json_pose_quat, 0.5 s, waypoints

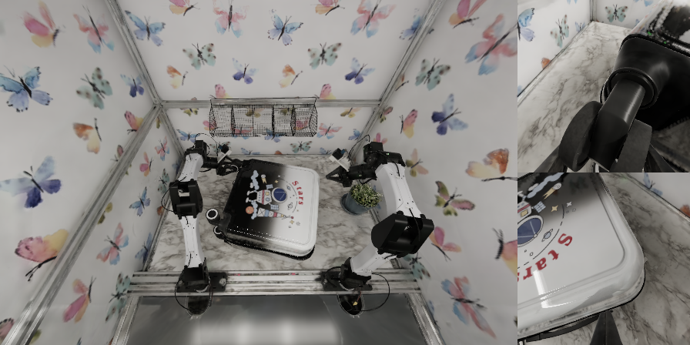R 354 -246 279, 30 70 -65, 84 -52 -17, 0. L 502 196 185, 18 -89 -41, -96 -25 10, 63. Camera -116 65 897, 63 0 -78, -1 -100 0
{"right": {"position": [0.354, -0.246, 0.279], "rotation": [0.267, -0.811, -0.411, -0.319], "gripper": 0.000}, "left": {"position": [0.502, 0.196, 0.185], "rotation": [0.365, 0.681, -0.493, 0.399], "gripper": 0.063}}

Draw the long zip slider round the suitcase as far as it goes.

{"left": {"position": [0.526, 0.217, 0.184], "rotation": [0.353, 0.659, -0.507, 0.428], "gripper": 0.024}}
